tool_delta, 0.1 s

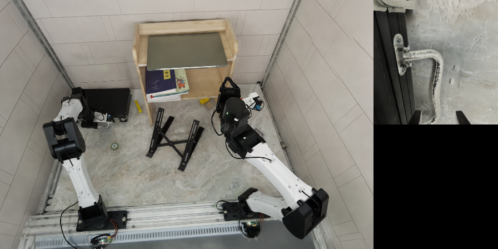R 144 543 543, 6 -3 100, 2 -100 -3, 52. L -484 908 624, -1 98 20, 2 20 -98, 31. Camera 956, 0 83 56, 100 0 0

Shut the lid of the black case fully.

R500500500500500500501 L500500500500500500498
